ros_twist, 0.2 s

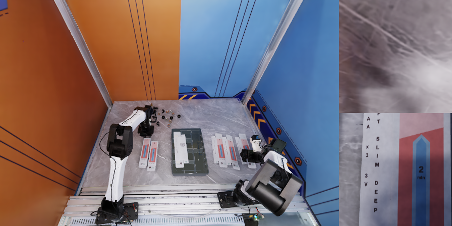R 203 -454 48, 51 -6 -86, -17 -99 -3, 94. L 421 159 22, -5 1 -100, -15 -99 -1, 27. Camera -123 35 847, 67 -4 -74, -10 -99 -3

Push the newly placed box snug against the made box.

right_twist: {linear: {x: -0.001, y: -0.001, z: 0.001}, angular: {x: -0.02, y: 0.00, z: -0.01}}
right_gripper: {position: 0.095}
left_twist: {linear: {x: -0.028, y: 0.006, z: 0.002}, angular: {x: 0.00, y: 0.00, z: 0.02}}
left_gripper: {position: 0.026}
